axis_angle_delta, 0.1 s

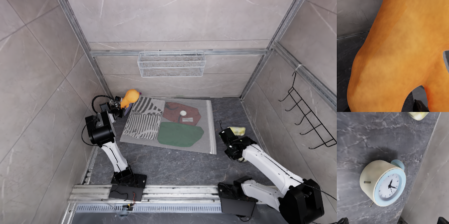R 203 -323 124, 37 -53 -76, 41 -64 65, 85. L 470 484 87, 85 -8 -52, -15 -98 -10, 48. Camera -156 45 884, 62 8 -78, 11 -99 -1

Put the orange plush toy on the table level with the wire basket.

right position: 0.9 3.9 5.1; rotation: 0.85 0.52 0.10 10.2; gripper: 8.6
left position: -0.4 -8.1 6.1; rotation: 0.38 -0.63 -0.68 24.7; gripper: 0.6
